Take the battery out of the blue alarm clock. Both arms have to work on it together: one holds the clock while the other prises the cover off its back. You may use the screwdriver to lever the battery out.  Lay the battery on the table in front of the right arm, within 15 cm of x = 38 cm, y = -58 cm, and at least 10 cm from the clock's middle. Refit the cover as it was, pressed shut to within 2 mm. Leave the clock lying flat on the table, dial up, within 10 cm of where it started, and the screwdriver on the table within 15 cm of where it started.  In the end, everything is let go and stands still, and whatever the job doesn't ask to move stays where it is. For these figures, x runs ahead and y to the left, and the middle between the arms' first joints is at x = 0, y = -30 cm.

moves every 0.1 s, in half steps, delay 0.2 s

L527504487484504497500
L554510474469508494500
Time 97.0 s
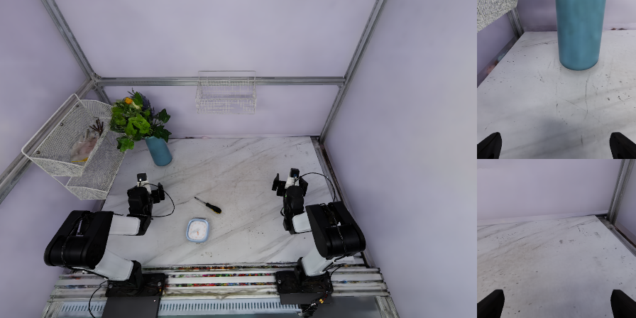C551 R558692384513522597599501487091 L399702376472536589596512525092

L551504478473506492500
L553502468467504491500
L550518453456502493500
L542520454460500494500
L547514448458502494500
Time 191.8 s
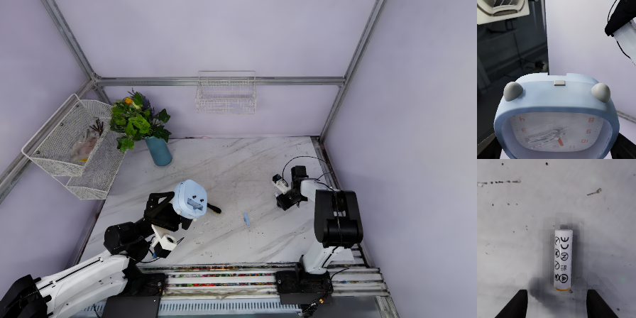C551 R553718365481596521580503560070 L467626319580444520557582502090

R433464470500446490500
R436466473500444490500
R437462477504444491500
R437458481506444491500
R435460479504444491500
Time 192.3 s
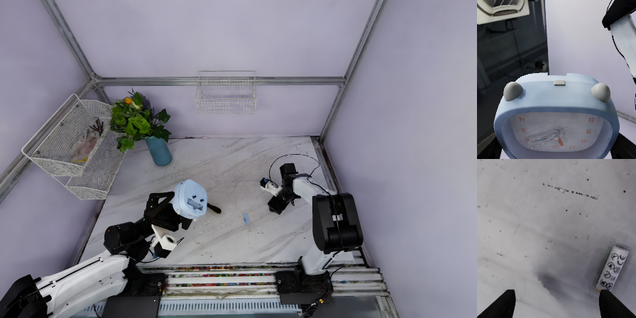C551 R542714359481598511557502582071 L467626319580444520557582502090

R437460477504444491500
R438462475504444493500
R441466471502444492500
R439470469500444492500
R439472469500444492500
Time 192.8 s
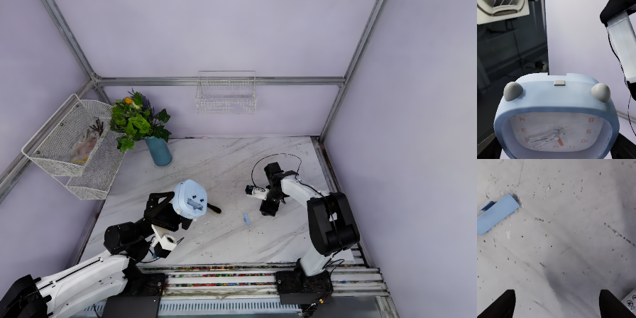C551 R529711353484599505522499598071 L467626319580444520557582502090

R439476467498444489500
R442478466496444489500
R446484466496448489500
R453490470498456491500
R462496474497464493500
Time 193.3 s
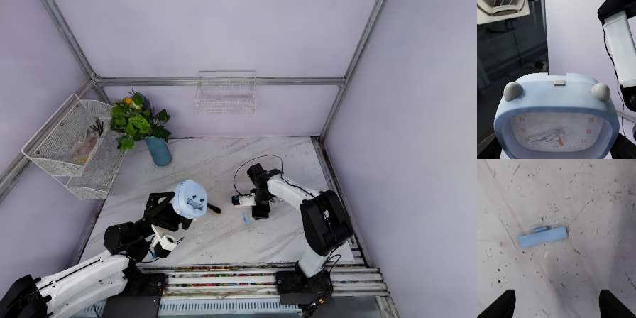C551 R518708348489599499490500600071 L467626319580444520557582502090

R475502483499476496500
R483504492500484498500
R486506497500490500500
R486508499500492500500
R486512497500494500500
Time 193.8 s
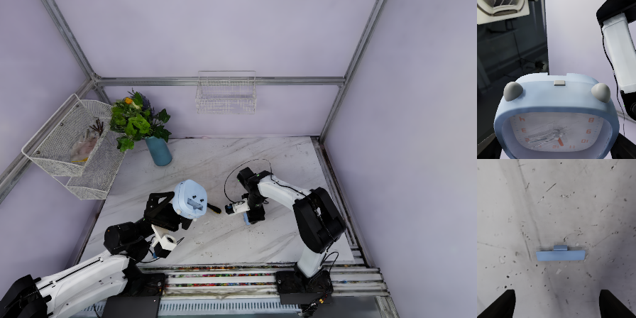C551 R515711345493600497477502597071 L467626319580444521557582502090

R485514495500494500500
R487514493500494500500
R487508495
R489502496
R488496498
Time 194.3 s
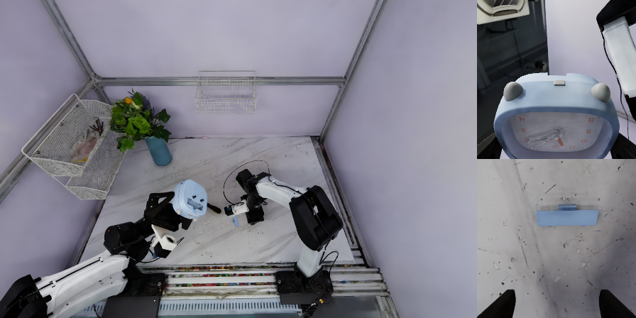C551 R514714345493600496475502597071 L467626319580444521557582502090

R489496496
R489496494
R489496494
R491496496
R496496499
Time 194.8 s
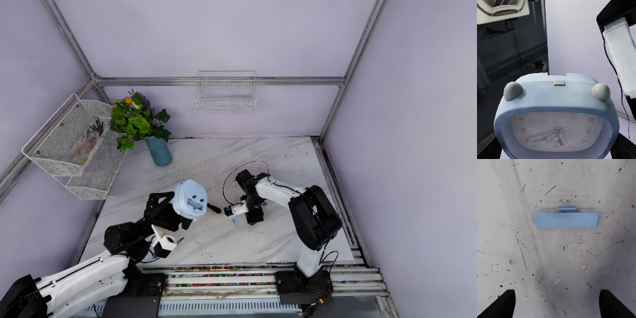C551 R513714344493600496474502597071 L467626319580444521557582502090

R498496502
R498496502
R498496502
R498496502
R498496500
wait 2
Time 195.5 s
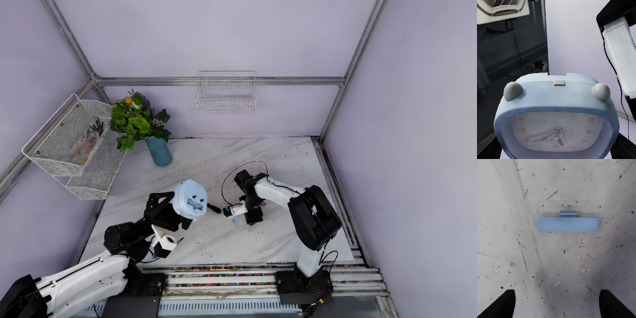C551 R513714345493600496474502596071 L467626319580444521557582502090

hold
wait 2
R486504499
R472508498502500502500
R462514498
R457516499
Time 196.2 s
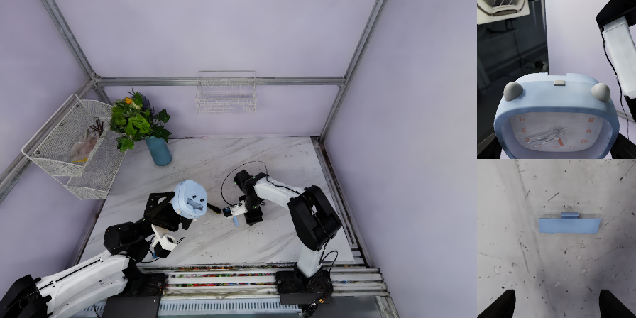C551 R511714343494600496472502596071 L467626319580444521557582502090

R456516505503506505500
R454514507503508505500
R467510510503508505500
R469510510503508505500
R472510508503506505500
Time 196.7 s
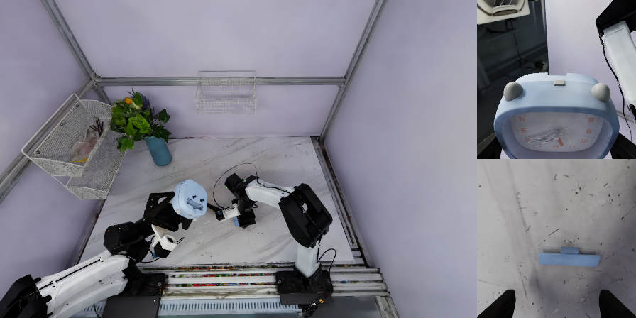C551 R504717342493600495471502596071 L467626319580444521557582502090

R470510506503506505500
R476514505503504505500
R484516507504506503500
R488514508504506503500
R491518506
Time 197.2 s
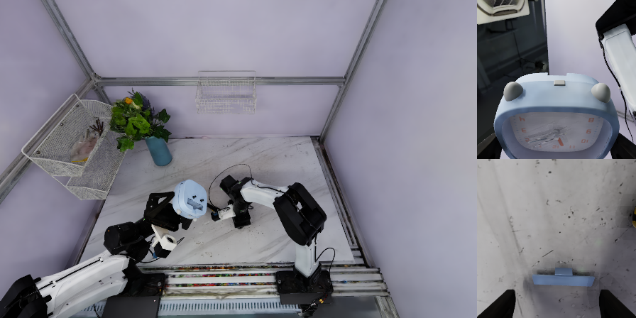C551 R500719342493600496472502596071 L467626319580444521557582502090

R493520505
R495520505
R499518504
R502514500
R502512498
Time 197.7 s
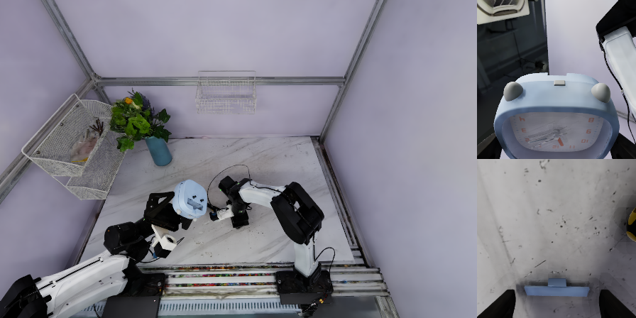C551 R499720343492600497473500596071 L467626319580444521557582502090

R504512499
R504512499
R504510499
R502506498
R502504500
